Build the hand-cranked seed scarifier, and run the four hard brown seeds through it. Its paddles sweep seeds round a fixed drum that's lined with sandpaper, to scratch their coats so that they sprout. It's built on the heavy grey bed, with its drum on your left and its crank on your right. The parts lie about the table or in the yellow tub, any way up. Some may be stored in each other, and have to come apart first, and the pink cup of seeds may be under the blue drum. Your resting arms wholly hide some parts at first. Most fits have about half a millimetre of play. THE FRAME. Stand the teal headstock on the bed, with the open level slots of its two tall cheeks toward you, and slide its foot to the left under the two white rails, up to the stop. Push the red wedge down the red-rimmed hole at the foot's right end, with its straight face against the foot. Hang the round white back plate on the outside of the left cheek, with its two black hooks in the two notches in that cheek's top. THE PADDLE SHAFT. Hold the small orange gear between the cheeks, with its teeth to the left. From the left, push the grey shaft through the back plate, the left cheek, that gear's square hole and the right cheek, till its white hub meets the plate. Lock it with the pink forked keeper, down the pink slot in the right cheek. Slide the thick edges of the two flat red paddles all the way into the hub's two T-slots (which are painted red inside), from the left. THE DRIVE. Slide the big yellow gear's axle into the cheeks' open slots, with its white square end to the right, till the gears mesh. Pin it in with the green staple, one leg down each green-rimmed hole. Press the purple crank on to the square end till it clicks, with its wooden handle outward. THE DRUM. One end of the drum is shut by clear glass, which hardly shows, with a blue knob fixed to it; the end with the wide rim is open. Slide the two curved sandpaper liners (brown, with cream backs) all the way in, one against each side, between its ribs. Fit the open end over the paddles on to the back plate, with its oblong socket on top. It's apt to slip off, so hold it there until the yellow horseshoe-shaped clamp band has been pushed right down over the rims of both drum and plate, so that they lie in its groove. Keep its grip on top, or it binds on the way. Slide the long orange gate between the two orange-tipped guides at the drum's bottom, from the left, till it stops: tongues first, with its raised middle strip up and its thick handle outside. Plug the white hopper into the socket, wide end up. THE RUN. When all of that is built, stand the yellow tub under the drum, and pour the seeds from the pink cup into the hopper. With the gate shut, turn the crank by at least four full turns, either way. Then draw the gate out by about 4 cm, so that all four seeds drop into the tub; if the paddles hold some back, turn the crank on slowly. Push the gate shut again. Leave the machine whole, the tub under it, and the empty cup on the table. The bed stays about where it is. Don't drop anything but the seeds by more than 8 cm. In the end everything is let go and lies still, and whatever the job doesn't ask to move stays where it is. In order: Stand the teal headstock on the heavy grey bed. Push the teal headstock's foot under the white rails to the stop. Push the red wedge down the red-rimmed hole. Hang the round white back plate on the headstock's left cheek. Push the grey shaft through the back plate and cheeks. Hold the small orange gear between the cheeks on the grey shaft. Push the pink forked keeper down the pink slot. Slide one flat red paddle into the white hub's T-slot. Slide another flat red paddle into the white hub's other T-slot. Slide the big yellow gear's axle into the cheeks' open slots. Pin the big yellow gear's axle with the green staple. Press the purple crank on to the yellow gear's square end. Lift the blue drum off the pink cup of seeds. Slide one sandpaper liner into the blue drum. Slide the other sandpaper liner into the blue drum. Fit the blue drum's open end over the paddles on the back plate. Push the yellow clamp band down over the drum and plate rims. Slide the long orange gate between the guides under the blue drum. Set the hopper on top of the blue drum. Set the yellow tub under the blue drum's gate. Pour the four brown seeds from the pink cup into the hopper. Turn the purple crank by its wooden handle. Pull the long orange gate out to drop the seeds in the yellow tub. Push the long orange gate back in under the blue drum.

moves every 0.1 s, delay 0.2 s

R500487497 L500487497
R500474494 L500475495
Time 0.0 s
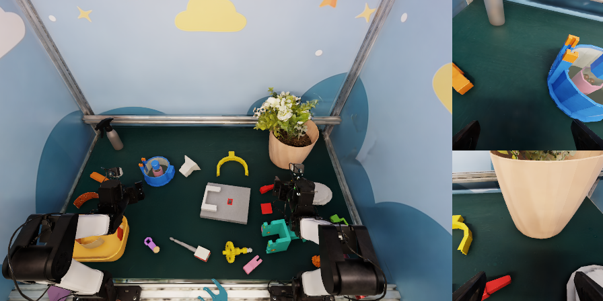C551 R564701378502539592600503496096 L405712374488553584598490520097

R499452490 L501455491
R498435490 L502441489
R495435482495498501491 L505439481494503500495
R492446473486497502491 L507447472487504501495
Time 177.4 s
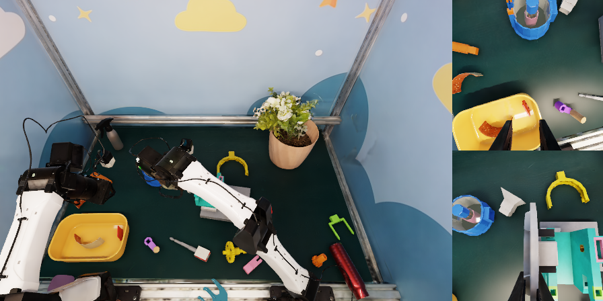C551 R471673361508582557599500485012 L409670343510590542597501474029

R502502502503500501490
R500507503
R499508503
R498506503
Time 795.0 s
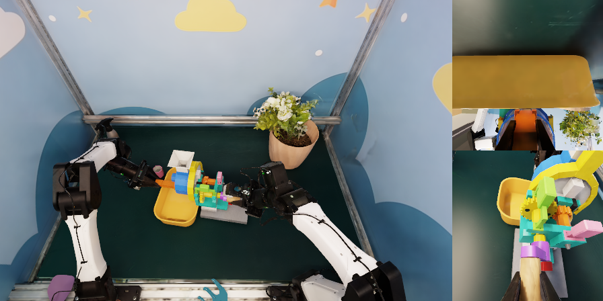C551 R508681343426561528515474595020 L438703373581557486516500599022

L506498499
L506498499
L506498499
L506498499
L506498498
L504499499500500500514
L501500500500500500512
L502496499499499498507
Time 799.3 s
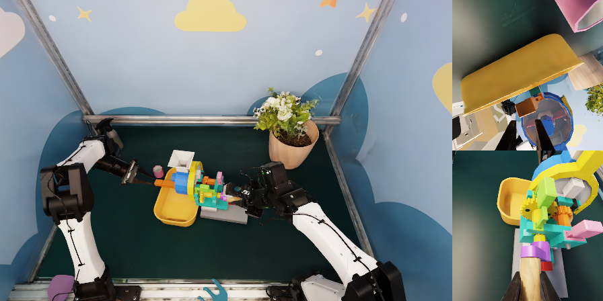C551 R508681343426561528515474595020 L431698373581559494534462586021

L493505502526515502500
L494506502526515502493
L494506503526515502493
L494507503526514502492
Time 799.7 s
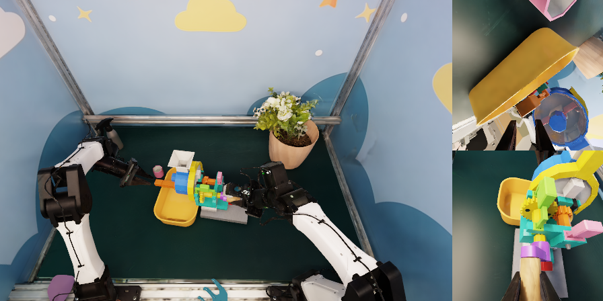C551 R508681343426561528515474595020 L430698372580559496545444570021

L494506504526514502495
L494506505526514502495
L495505505526514502500
L496506505526514501500
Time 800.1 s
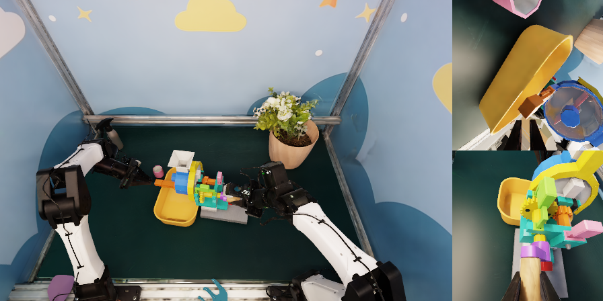C551 R508681343426561528515474595020 L430699371580560499554429546009

L496505504527514501500
L496505505527514501493
L496504505527514500493
L496503507528514500500
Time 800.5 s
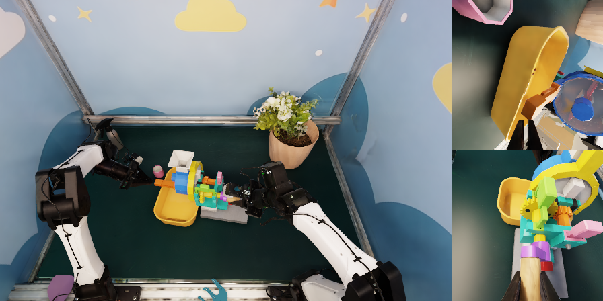C551 R508681343426561528515474595020 L430701371580560501558423525006

L496503507528514499500
L497502506527514499500
L498501506527514499500
L498500506524512499500
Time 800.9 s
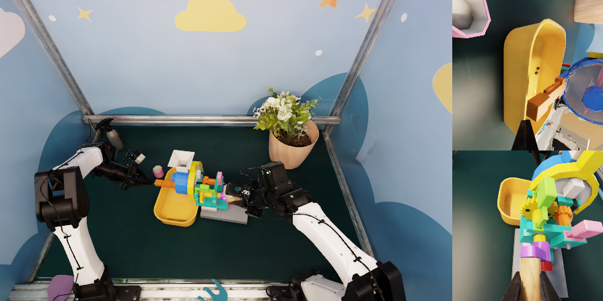C551 R508681343426561528515474595020 L430702371580560503560420499000

L498499506521510499500
L498499506515506498500
L498499505510503498500
L498499505507501498500
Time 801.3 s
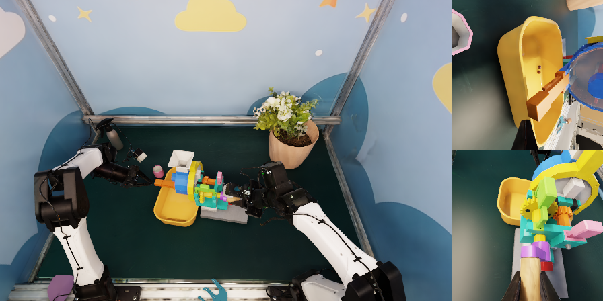C551 R508681343426561528515474595020 L430703372580559505558423474000

L498499505506501499500
L498499505505500499500
L498499505504500499500
L498499504503500499500
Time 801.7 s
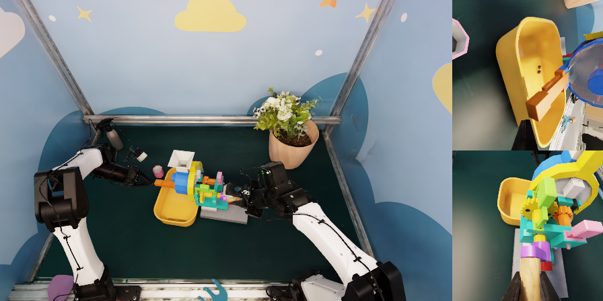C551 R508681343426561528515474595020 L430703372581559505557424470000

L498499503
hold
hold
hold
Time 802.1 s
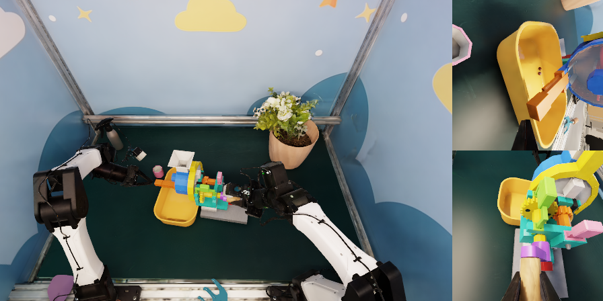C551 R508681343426561528515474595020 L429702373581558507557424468000

hold
R502497506500501500490
R503495511
R504492516
R504491520
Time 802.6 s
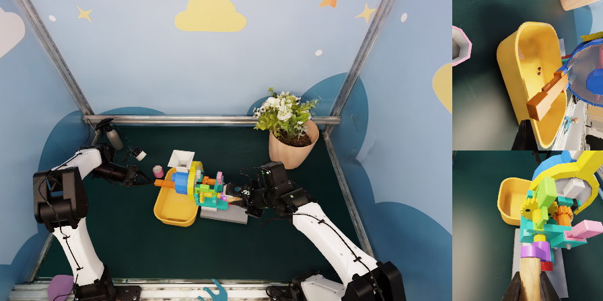C551 R508680343426562528515474596020 L429702373581558507556424467000

R504493522
R504496522
R504498522
R504500522 L500502499
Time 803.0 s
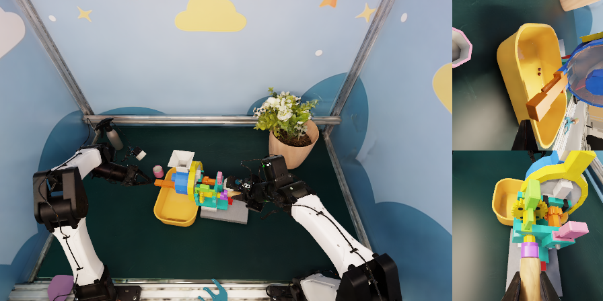C551 R508678348426562528515475596020 L429702373581558507557425467000

R504503521 L500502499
R504505521 L500502499
R504508521 L500502499
R504510521 L500502499
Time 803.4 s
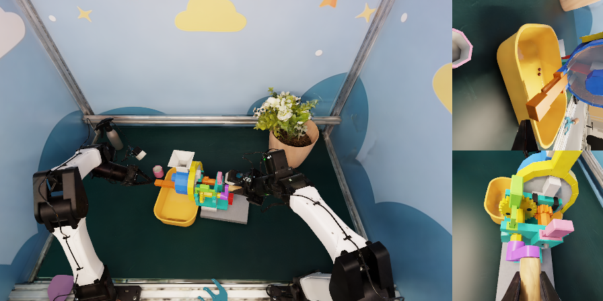C551 R509679353426562527515476596020 L429702373581558507557425467000

R504512519 L500502499
R504514518 L500502499
R504516516 L500502499
R503518515 L500502499
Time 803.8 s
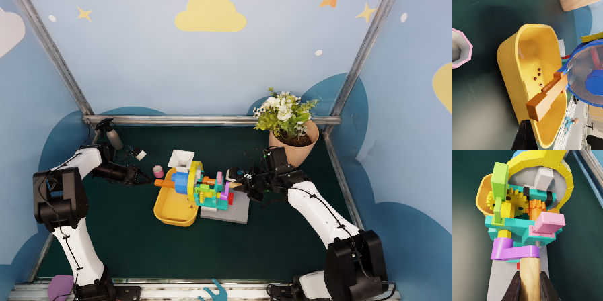C551 R510681357426562527515476596020 L429702373581558507557425467000

R503519512 L500502499
R503521510 L500502499
R502522507
R500523504
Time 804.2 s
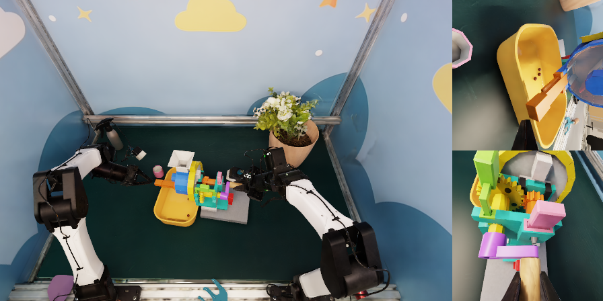C551 R510685359426562527514476596020 L429702373581558507557425467000

R500524501
R500524498
R499524495
R499524492
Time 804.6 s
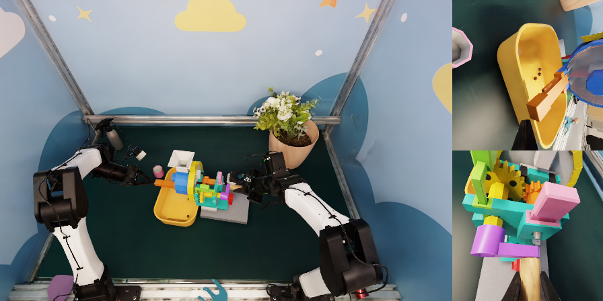C551 R510690360426561528515473595020 L429702373581558507557424467000

R499522489
R498519488
R498514488
R499508490
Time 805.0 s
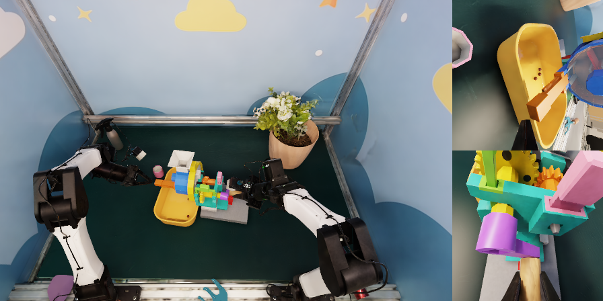C551 R510696357425561527514475596020 L429702373581558507557424467000

R499507491
R500505494
R500504495
R500503494
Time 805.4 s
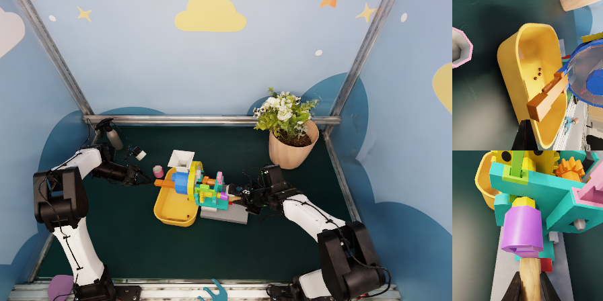C551 R509699353425561527514476596020 L429702373581558507557424467000

R499503492
R499503492
R500502495
R500502498
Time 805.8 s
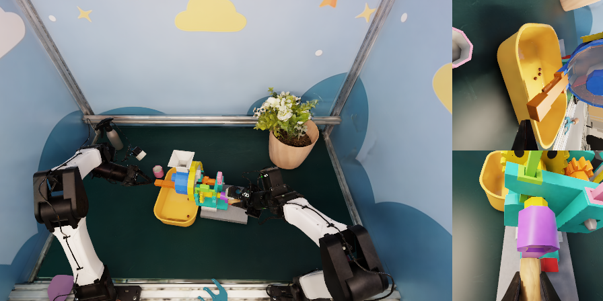C551 R509699351426561527514476596020 L429702373581558507557424467000

hold
R500502501
R500502501
R500502501
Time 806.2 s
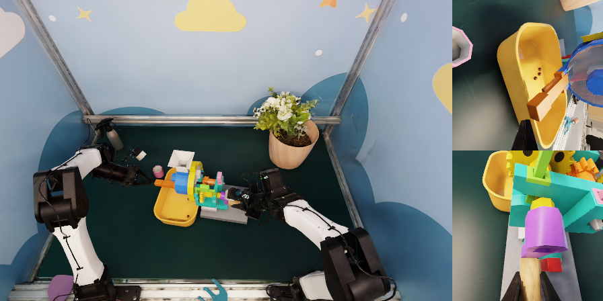C551 R509699350426561527515476596020 L429702373581558507556424467000

hold
hold
hold
hold
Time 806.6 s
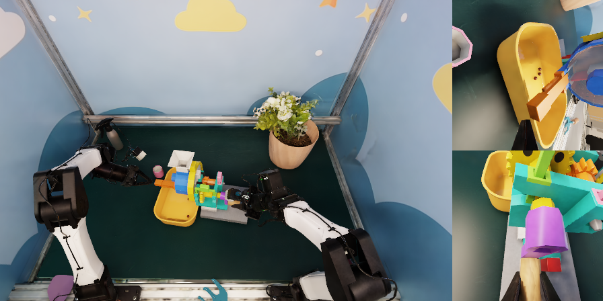C551 R509699350426561528515475596020 L429702373581558507556424467000

L503501500
L506503500
L508503501
L508502503
L509500505503501500500
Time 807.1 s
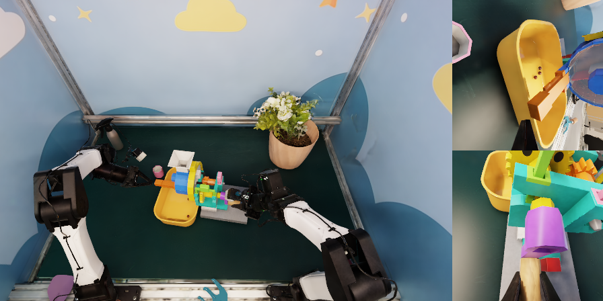C551 R509699350426561528515474595020 L429703372581558506557423469000

L512499504503501500500
L512498504503501500500
L512497503503501500500
L512495504504501500500
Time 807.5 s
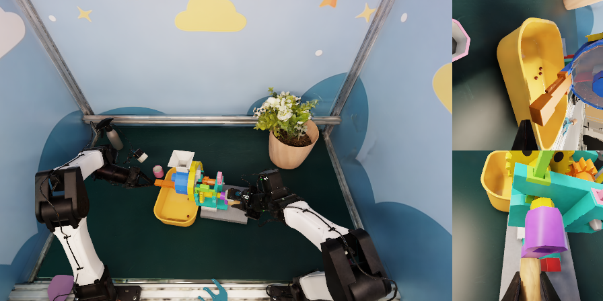C551 R509699350426561528515474595020 L430704372581558506557423470000

L512494504505501500500
L512492504505501500500
L513490505506500500500
L512488505506500500500
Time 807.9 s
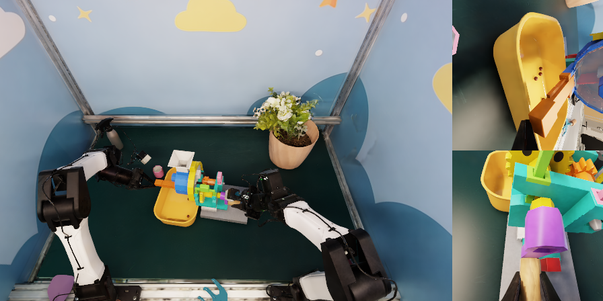C551 R509699350426561528515474595020 L433706371581558505557423471000

L513487504506501500500
L514484505507501500500
L513483505508501500500
L514483504508501500500
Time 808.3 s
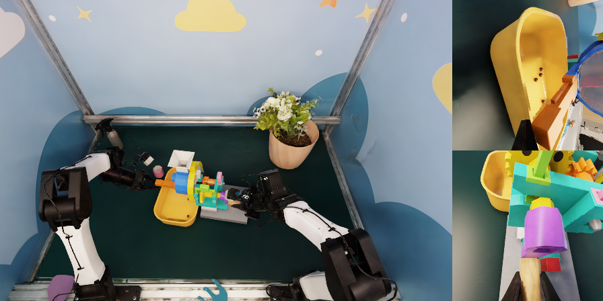C551 R509699350426561528515474595020 L435708371581558504557422473000

L514483505508501500500
L515483505507501499500
L516483505507501499500
L516483504507501499500
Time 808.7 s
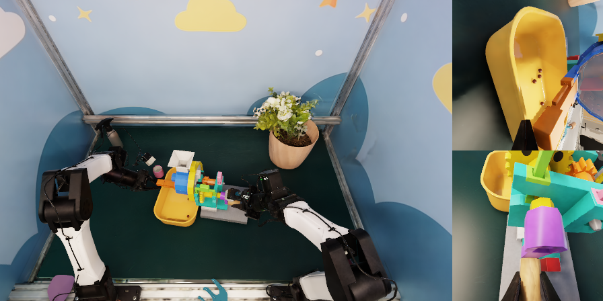C551 R509699350426561529515474595020 L437708371581558504557423473000

L516482504508502499500
L517482504508502499500
L518482504508502499500
L517482503508502499500
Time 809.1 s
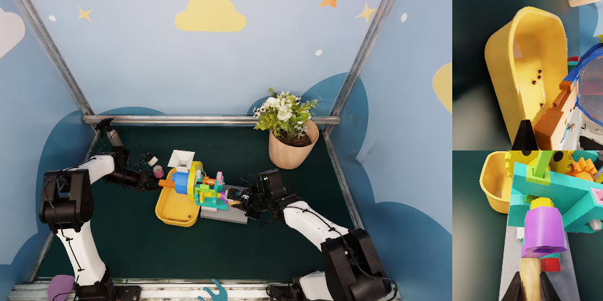C551 R509699350426561529515474595020 L440708370581559505558423474000

L518482503508502498500
L519482503508502498500
L521482503508503498500
L520482503508504498500
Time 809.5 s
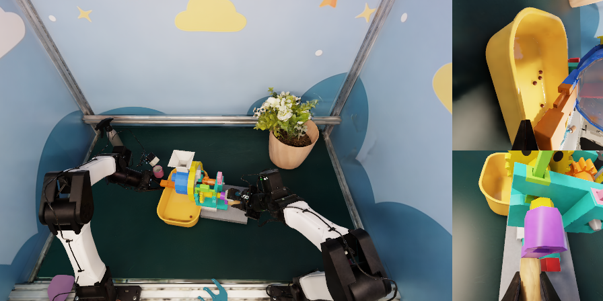C551 R509699350426561529515474595020 L441708370580559505559423474000

L520482503508504497500
L520482503508505496500
L520482502508505496500
L520482502508505496500
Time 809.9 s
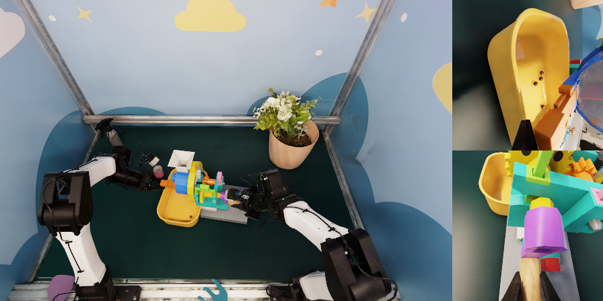C551 R509699350426561529516474595020 L441708370579561507560424475000

L520481503508505496500
L520482503508505496500
L520482503508505496500
L508487503506503497500
L497491504504502498500
L490494504502501499500
L485497505501500499500
L483498506500499500500
L487494507501499494514
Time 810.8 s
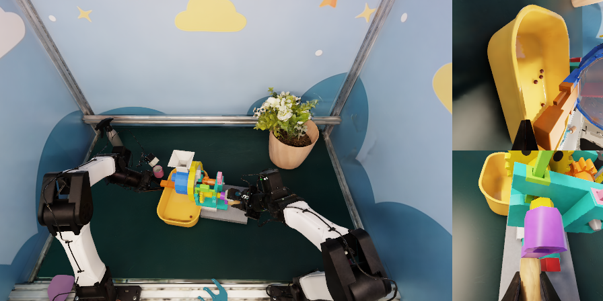C551 R509700350426561529516474595020 L440708370579561505560424476000

L492488508502501489506
L497484508502501483505
L500480507502501479500
L503478505501501477500
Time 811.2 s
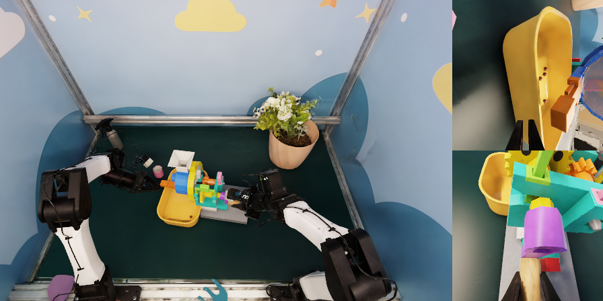C551 R509700350426561529516474595020 L435709370582557505557420480006

L504476505501501475500
L504476506502501478500
L504477504502500480500
L504480503503500486500
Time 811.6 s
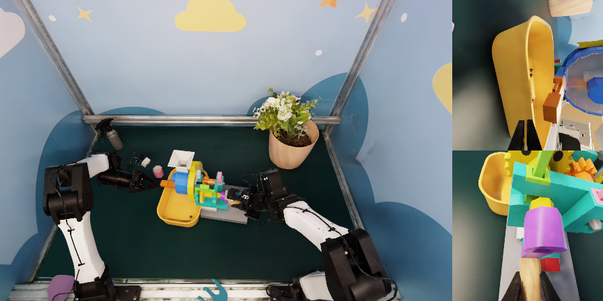C551 R509700350426561529516474595020 L434708371591542503542411482005

L503482503503499491500
L502486503503499494500
L501488504503499496500
L500490505503499497500
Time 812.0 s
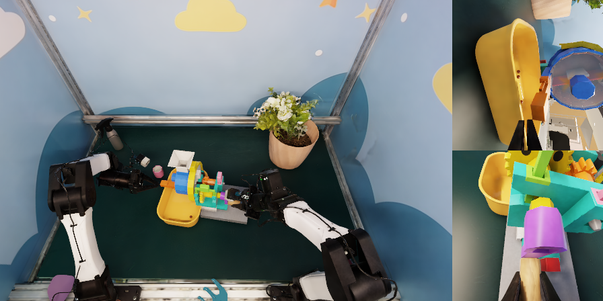C551 R509700350426561529516474595020 L435705371596529502529406483005

L500491505503499498500
L500493504
L500496503
L500497502
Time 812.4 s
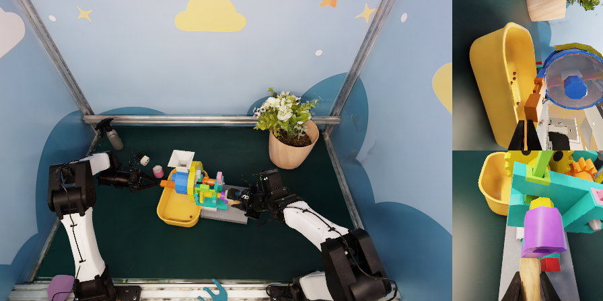C551 R509700350426561529516474595020 L436703372597526503526405482005

L499498501
hold
hold
hold
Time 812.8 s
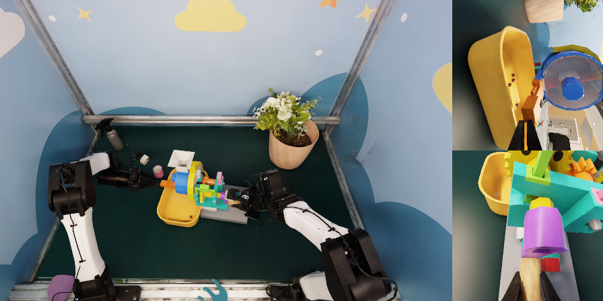C551 R509700350426561529516474595020 L436702372597525504525405481005

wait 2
L503499499
L506498498
L506498498
L509498497
L510496497
L510495497
L512494498
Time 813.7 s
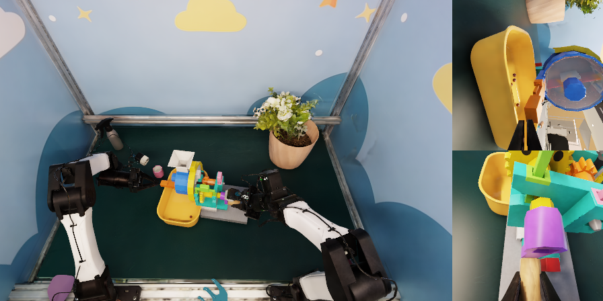C551 R509700350426561529516474595020 L435703372597525504526405483005

L513495498502501500500
L512496498
L512495498501502499500
L512495498
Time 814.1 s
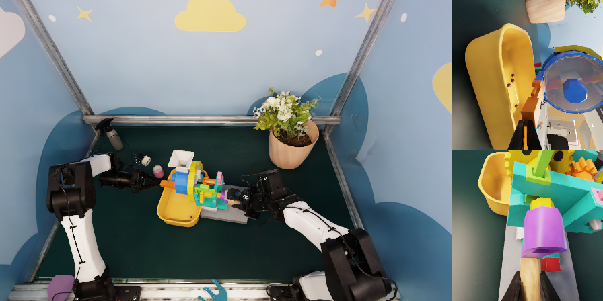C551 R509700350426561529516474595020 L438703371597526504526405483005

L513495498
L514495497
L515495496
L513494497
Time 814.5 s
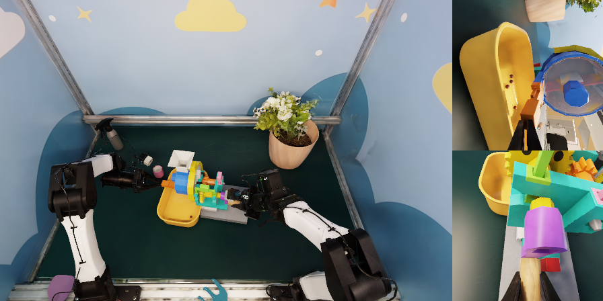C551 R509700350426561529516474595020 L439703371597525504525405484005

L513494497
L514494498
L512495498
L513494498
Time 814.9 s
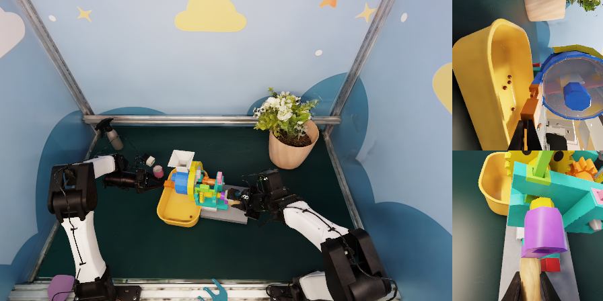C551 R509700350426561529516474595020 L442703371597525503525405484005

L513494498502501499500
L512494497
L512494497502502498500
L509494497502502498500
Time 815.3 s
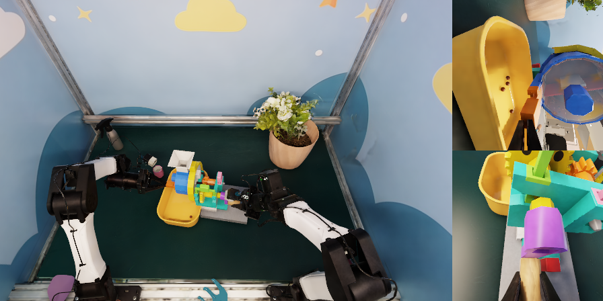C551 R509700350426561529516474595020 L444703370597525503526405484005

L509494497502502498500
L509494497502502498500
L509494497502502498500
L509494497502502498500
L509494497502502498500
L509494497502502499500
L509495497502502499500
L508495497
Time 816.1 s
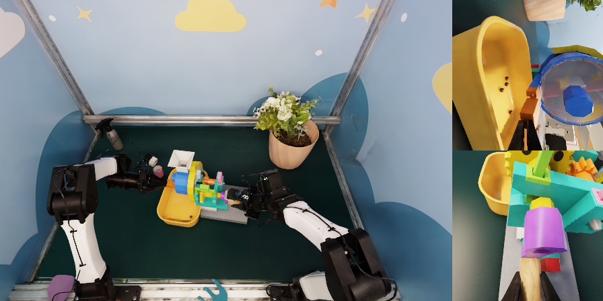C551 R509700350426561529516474595020 L445702370597525503525405484005

L508495497
L508495497
R500500500500500500526 L508495497
R500500500500500500526 L508495497
R500500500500500500522 L508496497
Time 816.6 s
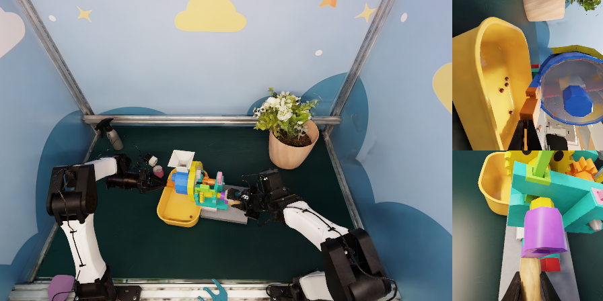C551 R509700350426561529516474595020 L445702370597525504525405483005

R503498502 L508496497
R504497503 L508496497
R503497503 L508496497
R502498502 L508495497
R502498502 L508496497
R502498502 L508496497
R502498502 L508496497
R501498501 L508496497
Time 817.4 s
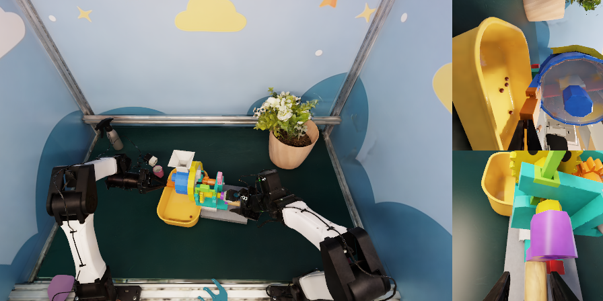C551 R508700349426561527514474596045 L445702370597525504525405483005

R500498500 L508496497
R500498500 L508496497
R500498500 L508496497
L508496497
L508496497
L508496497
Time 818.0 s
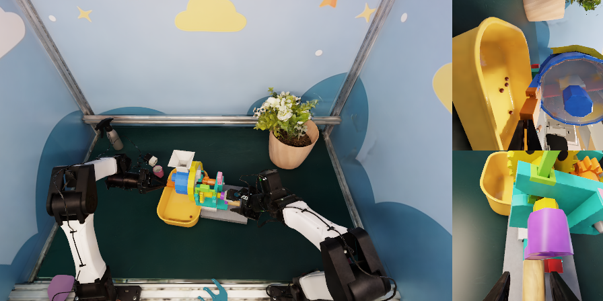C551 R508700350426561528515474595045 L445702370597525504525405483005

L508496497
L508496497
R509493497 L493496500500501500500
R518486494 L479497504500499501500
R517487494 L478498505
R518485490 L475500503498498506526
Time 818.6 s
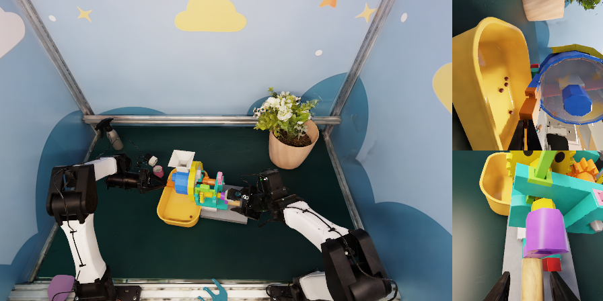C551 R510699350426561529516474595045 L444701370597525503525405482005

R517485488498498499500 L474502499496498509526
R517483489 L476501499497499512513
R517478488 L474495500499500516514
R518478487499497499500 L472490499501500519514
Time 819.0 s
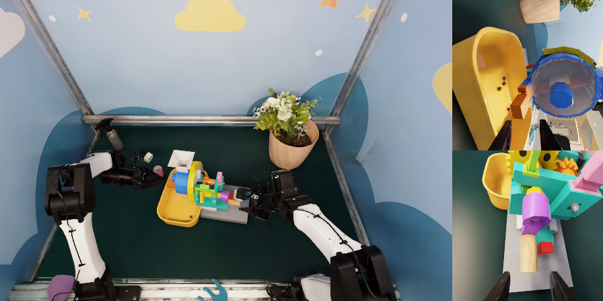C551 R517694348427561531518474595045 L440698372596526504527405481030

R513485489498497499500 L473489499501500518508
R505492491498496500500 L476491498501499516500
R499499492498496500500 L479498498499499513500
R499500495498497500500 L481502498497499512500
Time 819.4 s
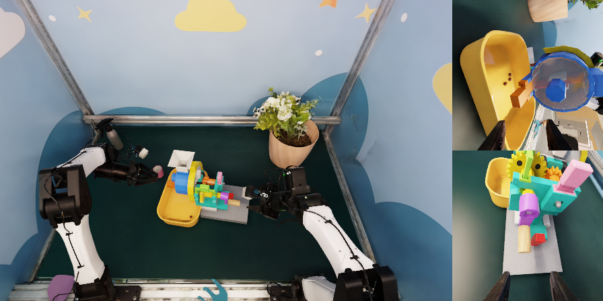C551 R522688346427561532519472594045 L436693372593537505537410478044

R499499497 L482503499497498510500
R499498498 L484502500498498508500
R499498500 L485503500498498507500
R499498501 L486503500499498506500
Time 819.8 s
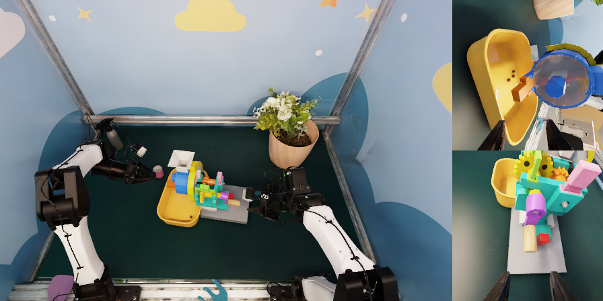C551 R522688345427561530517474595045 L434692372591542504542412478044

L486502501499498506500
L486502501499498506500
L488501501499498505500
L493501500500499504500
